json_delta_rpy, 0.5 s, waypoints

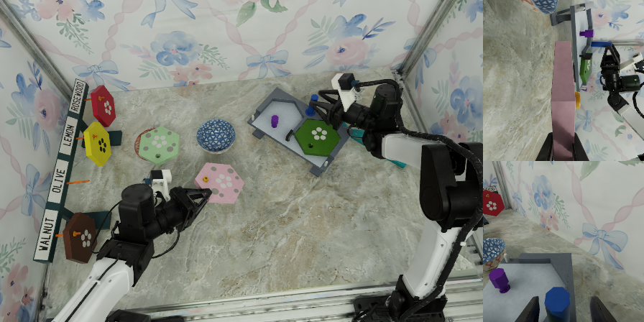R 540 -199 157, 68 72 -17, 73 -69 0, 44. L 288 127 154, 55 -73 -41, 20 -35 91, 15. Camera 3 52 853, 47 -2 -88, -9 -100 -2

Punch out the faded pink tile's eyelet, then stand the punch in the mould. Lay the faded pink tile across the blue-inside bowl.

{"right": {"position": {"x": -56.3, "y": -16.1, "z": 29.2}, "rotation": {"roll": 0.8, "pitch": -1.5, "yaw": 2.5}, "grip": 0.30}, "left": {"position": {"x": -0.1, "y": 0.0, "z": -0.1}, "rotation": {"roll": 0.0, "pitch": 0.1, "yaw": 0.0}, "grip": 0.00}}
